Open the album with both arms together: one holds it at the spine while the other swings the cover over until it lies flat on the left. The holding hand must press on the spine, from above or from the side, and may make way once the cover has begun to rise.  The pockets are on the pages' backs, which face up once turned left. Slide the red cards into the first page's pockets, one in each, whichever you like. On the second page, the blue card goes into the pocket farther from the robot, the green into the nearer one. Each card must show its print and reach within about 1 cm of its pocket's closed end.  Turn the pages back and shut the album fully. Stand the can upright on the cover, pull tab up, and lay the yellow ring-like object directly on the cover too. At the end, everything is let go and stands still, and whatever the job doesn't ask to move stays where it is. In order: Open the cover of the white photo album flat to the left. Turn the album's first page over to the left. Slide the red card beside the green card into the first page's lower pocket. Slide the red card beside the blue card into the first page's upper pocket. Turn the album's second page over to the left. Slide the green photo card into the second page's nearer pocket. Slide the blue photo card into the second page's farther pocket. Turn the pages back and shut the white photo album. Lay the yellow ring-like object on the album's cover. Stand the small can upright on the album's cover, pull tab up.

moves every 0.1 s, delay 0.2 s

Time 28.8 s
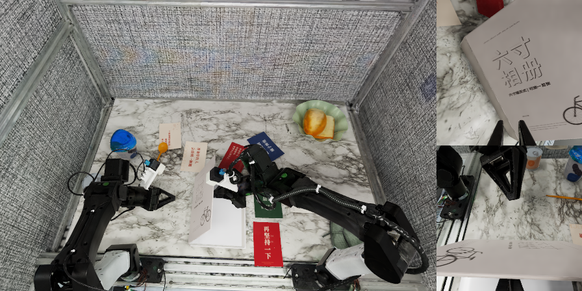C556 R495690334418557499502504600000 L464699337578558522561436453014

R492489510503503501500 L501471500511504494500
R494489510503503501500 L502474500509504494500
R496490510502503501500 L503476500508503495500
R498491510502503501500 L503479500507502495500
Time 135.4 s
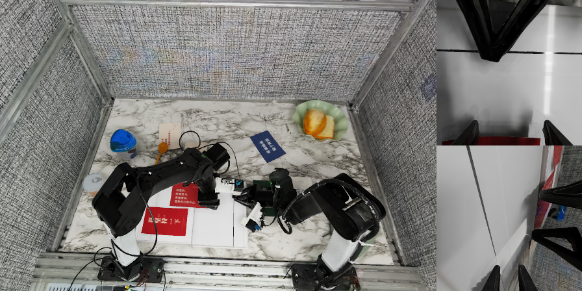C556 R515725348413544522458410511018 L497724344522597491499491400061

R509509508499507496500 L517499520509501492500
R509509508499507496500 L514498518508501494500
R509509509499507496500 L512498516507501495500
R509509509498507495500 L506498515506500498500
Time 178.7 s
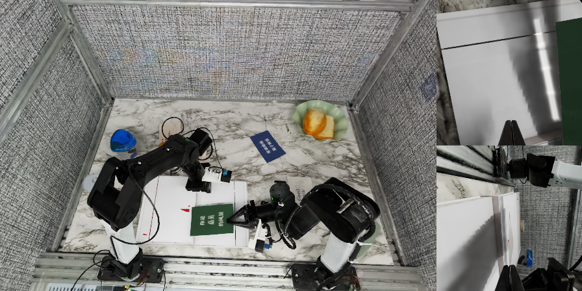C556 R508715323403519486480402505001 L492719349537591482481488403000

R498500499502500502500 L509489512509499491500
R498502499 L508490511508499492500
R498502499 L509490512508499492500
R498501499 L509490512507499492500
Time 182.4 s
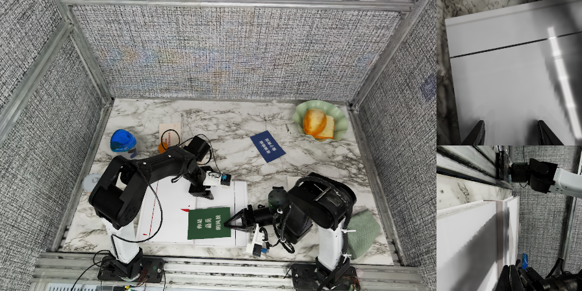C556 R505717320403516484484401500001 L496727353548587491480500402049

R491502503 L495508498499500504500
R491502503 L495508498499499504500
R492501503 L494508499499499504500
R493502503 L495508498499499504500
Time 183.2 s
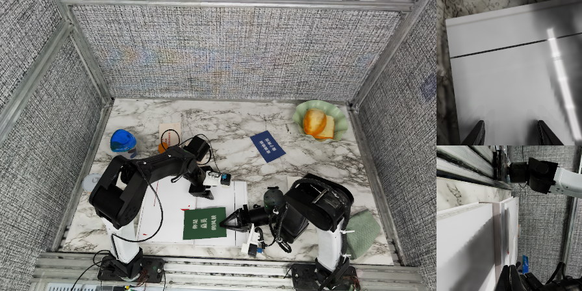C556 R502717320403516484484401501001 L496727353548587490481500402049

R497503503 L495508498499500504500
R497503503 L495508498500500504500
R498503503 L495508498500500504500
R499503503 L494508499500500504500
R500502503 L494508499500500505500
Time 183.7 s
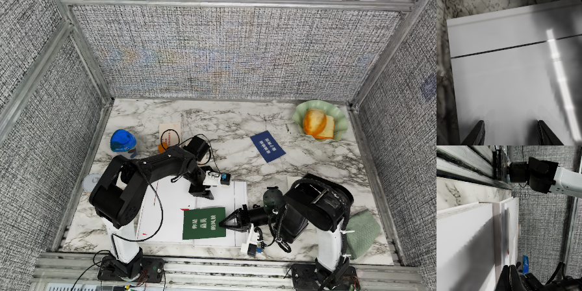C556 R502717320403516484483401501001 L496727353549587490481499402049

R500502503 L494508499500500505500
R500501503 L494507499500500504500
R500501502 L494507499500500504500
R500501502 L494508499500500505500
R500501502 L495508498500500505500
R500501502 L495507499500500504500
R500501502 L494507499500500504500
R500501502 L494507499500500504500
R501501502 L494508499500500505500
R501501502 L495508498500500505500
R500501502 L494507499500500504500
R502501501500505499500 L494507499500500504500
R503500500500509498500 L494508499500500505500
R503500500500509498500 L495508498500500505500
R502500501500507499500 L494507499500500505500
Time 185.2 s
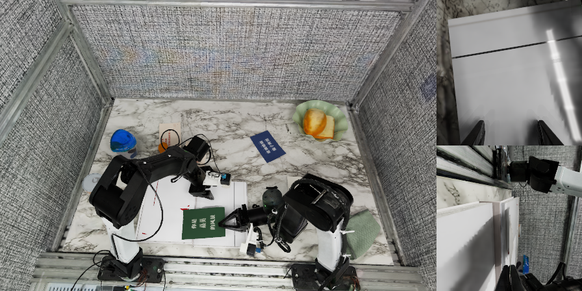C556 R501717320402516485483401501001 L496727353549587490481499402049

R499500502500505499500 L494507499500500505500
R498500503500504499500 L494507499500500505500
R499500503500503499500 L494507499500500505500
R500500503 L494507498500500505500
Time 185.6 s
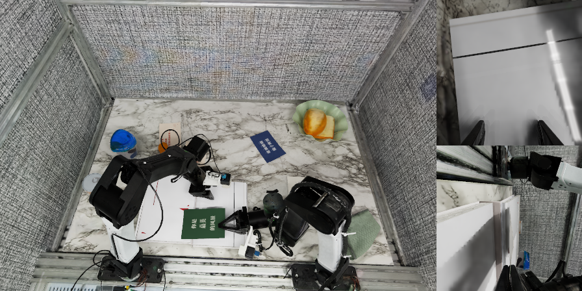C556 R501717320402518490482402502001 L496727353549587490481499402049

R500500502 L494507498500500505500
R501500503 L494507498500500505500
R501500503 L494507498500500505500
L494507498500499505500
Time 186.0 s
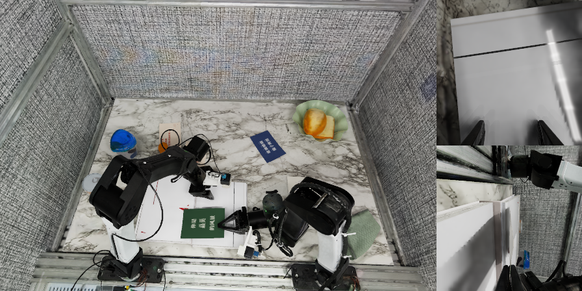C556 R501717320402518491482402502001 L496727353549587490481499402049

R502500497 L494507498500500505500
R502501497 L494507498500500505500
R502501497 L494507498500500505500
R502501497 L494507498500500505500
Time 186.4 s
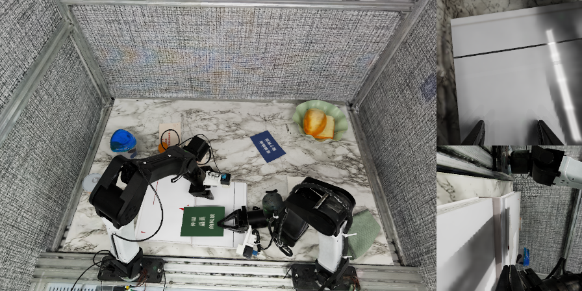C556 R500717321402518493482402502001 L496727353549587490481499402049

R501501497 L494507498500500505500
R501501497 L494507498500499505500
R501501497 L494507498500500505500
R502501496 L494507498500500504500
R503501496 L494507498500500505500
R502501496 L494507498500500505500
R500501496 L494507498500499505500
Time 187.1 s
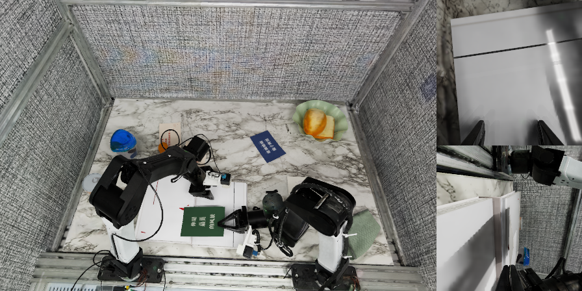C556 R501717321402518493482402502001 L496727353549587490481499402049

R498501496 L494507498500499505500
R497501497 L494507498500500505500
R497501497 L494507498500500505500
R497501497 L494507498500500504500
R498501497 L494507498500500505500
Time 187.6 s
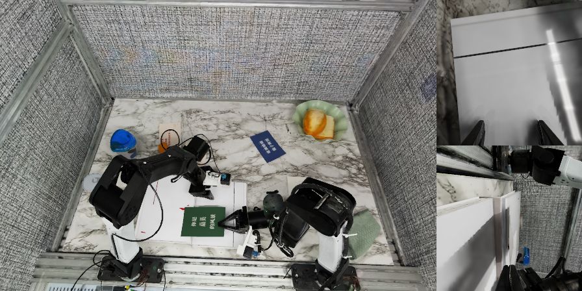C556 R501717321402518493482402502001 L496727353549587490481499402049

R498501497 L494507498500500505500
R498501497 L494507498500500505500
R498501498 L494507498500499505500
R499501498 L494507498500500504500
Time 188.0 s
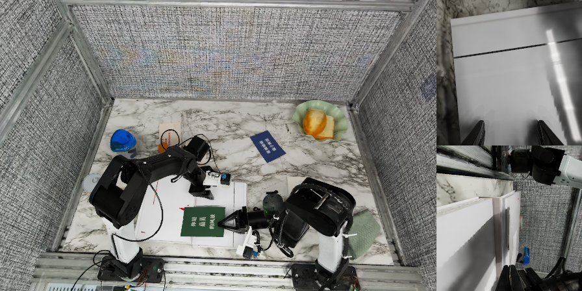C556 R500717321402518494482402502001 L496727353549587490481499402049

R499501498 L494507498500500505500
R500501498 L494507498500500505500
R500501498 L494507498500500505500
R500501498 L494507498500500505500
R501501498 L494507498500499505500
R501501498 L494507498500499505500
L494507498500500505500
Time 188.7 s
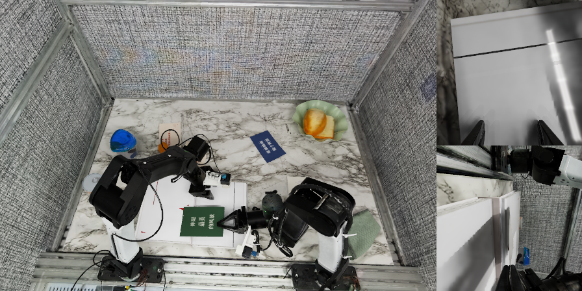C556 R500717321402518493482402502001 L496727353549587490481499402049

L494507498500500505500
L494507498500500505500
R501510499502498494514 L494507498500500505500
R502520500505495487513 L494507498500500505500
R502519501507495482510 L494507498500499505500
R496501505514494485500 L494507498500500505500
R494498504512496490500 L494507498500500505500
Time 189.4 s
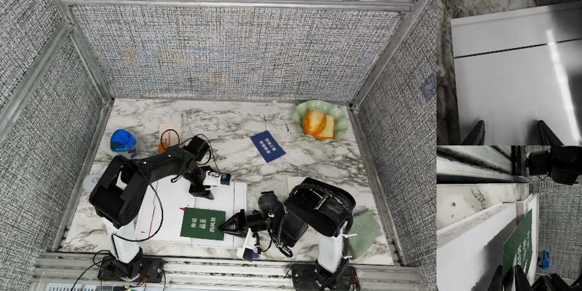C556 R502725319405531490468406508011 L496727353549587490481499402049

R491496504511497496500 L494507498500500504500
R486493505511498502500 L494507498500500504500
R481493506510499503500 L494507498500500505500
R476492506509499504500 L494507498500500505500
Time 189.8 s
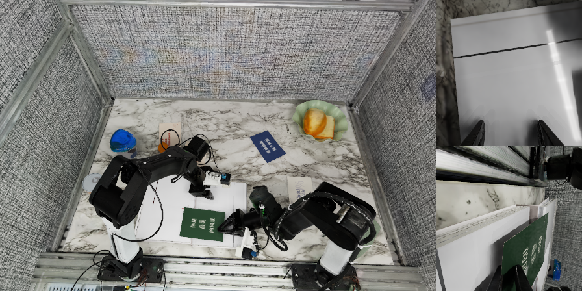C556 R501726319411543487456410504012 L496727353549587490481499402049

R475492507508500504500 L494507498500500505500
R478493507508501503500 L494507498500499505500
R482493508507502503500 L494507498500499505500
R484494508507503503500 L494507498500500505500
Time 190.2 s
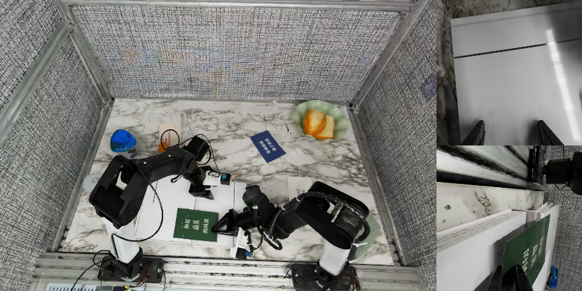C556 R495726318411543485457410500012 L496727353549587490481499402049

R484494508506503503500 L494507498500500505500
R485494508506503503500 L494507498500500504500
R485494509506503502500 L494507498500500505500
R486494509506503502500 L494507498500500505500
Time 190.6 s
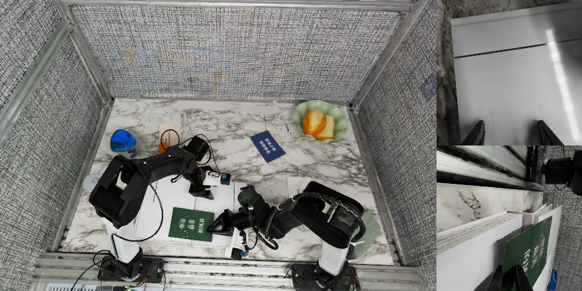C556 R491726318411543485457410500012 L496727353549587490481499402049

R488494508506502502500 L494507498500500505500
R491495508506502502500 L494507498500500505500
R493495508506502502500 L494507498500499504500
R494495508506502503500 L494507498500499504500
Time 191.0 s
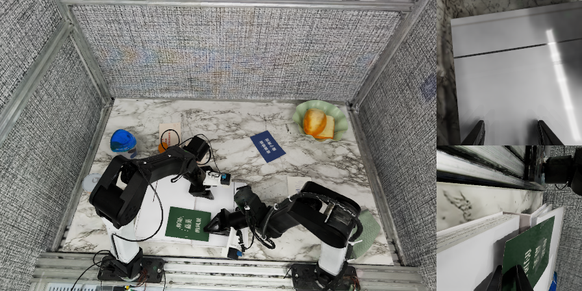C556 R489726319411543485456410500012 L496727353549587490481499402049

R494495508506502503500 L494507498500500505500
R494495508506502503500 L494507498500500505500
R494495508506502503500 L494507498500500505500
R495495507506502502500 L494507498500499505500
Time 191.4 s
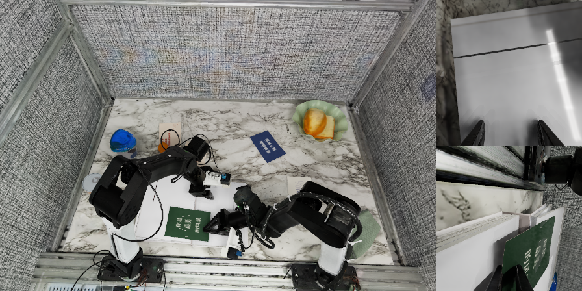C556 R489726319411543485456410500012 L496727353549587490481499402049

R497496506505502502500 L494507498500500505500
R498497505504502501500 L494507498500500504500
R499497504502501501500 L494507498500500504500
R499497503 L494507498500500505500
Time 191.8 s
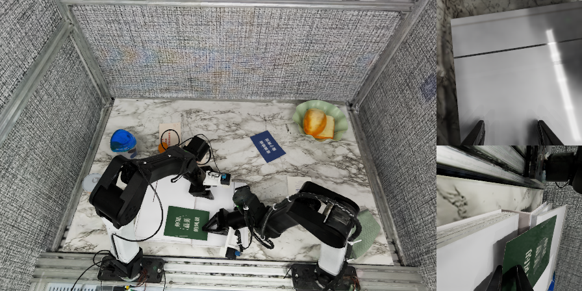C556 R488726320411543488457410497013 L496727353549587490481499402049

R500497502 L494507498500500505500
R500497502 L494507498500500505500
R500497501 L494507498500499504500
R499497500 L494507498500500505500
R499497500 L494507498500500505500
R499497500 L494507498500500505500
R499497500 L494507498500499504500
R500497499 L494507498500499505500
R500498499 L494507498500500505500
R500498499 L494507498500500505500
R500498499 L494507498500500504500
R500498499 L494507498500499505500
R503495499500500501507 L494507498500500505512
R506492499500500501507 L494507498500500505512
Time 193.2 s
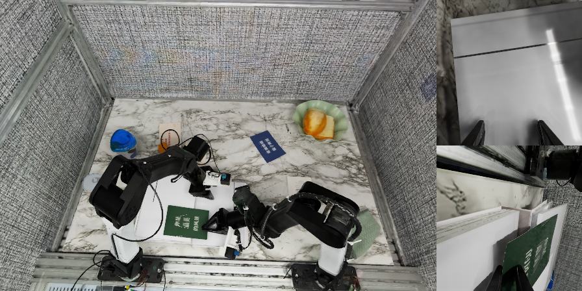C556 R488726320411544489457410496013 L496727353549587490481499402049

R512490499500500501505 L494507497499500505507
R517489498 L493508495498500505500
R524486497 L496500496498500505500
R527481496501497502500 L499492496498500505500
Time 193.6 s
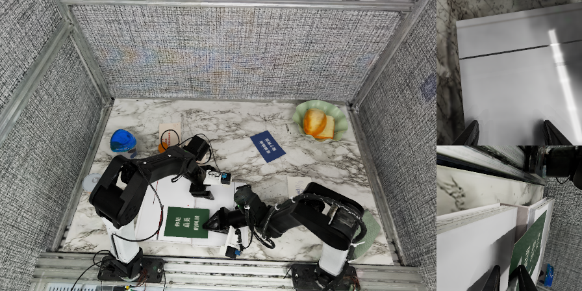C556 R490724321411545491455411497018 L496727355549586492481501402060

R531484496501500502500 L496478493498498507500
R534488496500503501500 L492464490499496508500
R534495494499505500500 L491453490500495506500
R533497496500507499500 L499452480502495504500
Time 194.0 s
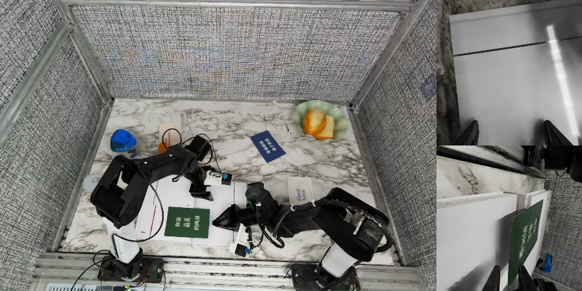C556 R499721322411546496454411499018 L495726353544589490481498402061

R532496500501509499500 L507458471504495503500
R532496502501510499500 L512468461503495503500
R524499501500507500500 L510478456502493504500
R515503499 L509482458501491504500
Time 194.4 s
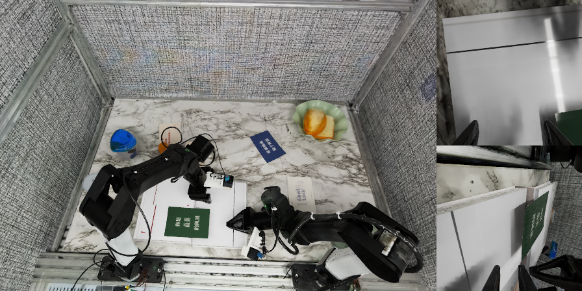C556 R512720322413549506451413504018 L495717344537593492484497401061

R508506497 L510482460502491503500
R504503497 L507482476503492500500
R501504497501498502500 L507485476503491500500
R499505497501497503500 L508489472503491500500
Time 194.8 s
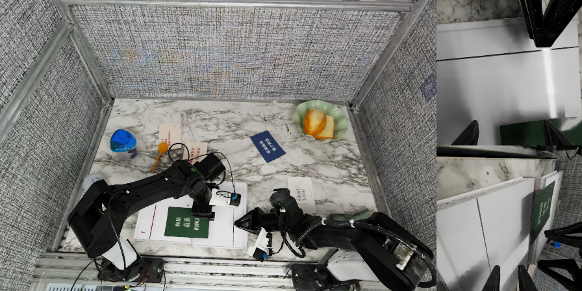C556 R516722322415551510450414508018 L497716329530595493486497401061

R498504498502497504500 L509489475503492500500
R498503499503497505500 L509494485503494498500
R496501499504497506500 L506499500503494496500
R496502499504497506500 L504506505503495495500
